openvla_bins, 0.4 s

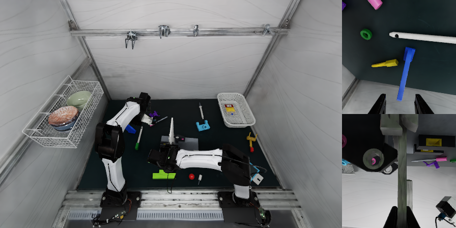R 2 173 806, 9 -34 93, -100 -4 9, 8. L -227 48 906, -35 39 85, -13 88 -46, 39. Camera 862, -1 -65 -76

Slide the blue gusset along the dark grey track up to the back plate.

128 128 128 128 128 128 0 121 135 146 114 123 139 102
